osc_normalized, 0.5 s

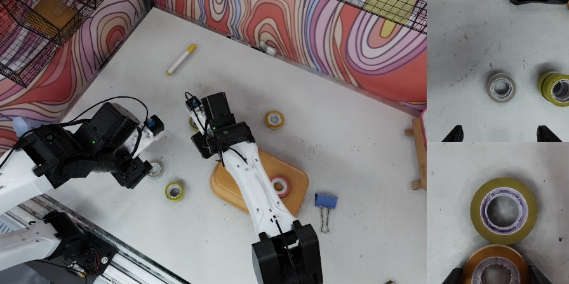R 394 152 14, 20 41 -89, 90 -43 0, 53. L 233 240 119, 32 -9 -94, -33 -94 -3, 60. Camera 142 -12 742, 32 18 -93, 47 -88 -1

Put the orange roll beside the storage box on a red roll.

[-0.026, -0.035, 0.273, -0.030, 0.032, -0.001, 0.07, 0.000, 0.000, 0.000, 0.000, 0.000, 0.000, -0.32]
